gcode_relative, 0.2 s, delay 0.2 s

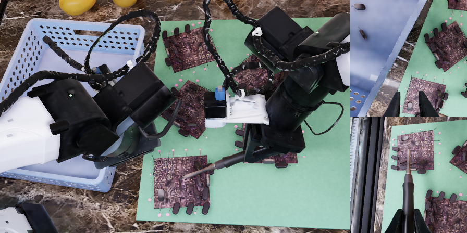R 166 -25 101, -24 45 -86, 97 8 -23, 15. L 182 168 100, 38 2 -92, 35 -93 13, 26. Camera -121 -3 736, 48 14 -87, 7 -99 -12

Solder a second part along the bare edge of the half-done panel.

T1 G91 G1 X0.0 Y-0.1 Z-0.4 A0.0 B0.0 C0.0 S0.0
T2 G91 G1 X42.4 Y40.4 Z-17.3 A2.4 B-0.6 C8.6 S27.1
